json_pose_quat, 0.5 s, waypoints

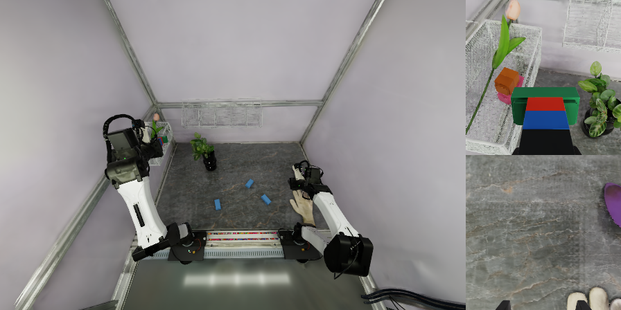R 287 -319 140, 62 6 -78, 9 -100 0, 47. L 299 393 471, 86 15 -48, 18 -98 1, 30. Camera -117 55 900, 63 0 -78, -1 -100 0
{"right": {"position": [0.287, -0.319, 0.140], "rotation": [0.016, -0.943, -0.041, -0.331], "gripper": 0.047}, "left": {"position": [0.299, 0.393, 0.471], "rotation": [0.041, -0.858, -0.079, -0.506], "gripper": 0.030}}

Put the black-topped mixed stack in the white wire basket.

{"right": {"rotation": [0.016, -0.943, -0.041, -0.330], "gripper": 0.048}, "left": {"position": [0.312, 0.480, 0.450], "rotation": [0.031, -0.860, -0.064, -0.505], "gripper": 0.017}}
